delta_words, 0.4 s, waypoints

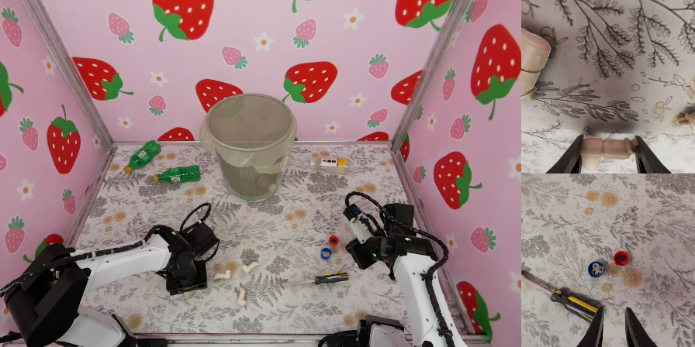R 242 761 378, -28 84 47, 86 1 51, 23. L -203 851 301, 0 100 -2, 98 1 21, 48. Camera 875, -1 76 64, 100 1 0

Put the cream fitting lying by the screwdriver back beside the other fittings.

R right 0 tipaway 0 close 1 L left 3 down 2 away 1 tipaway 0 close 4
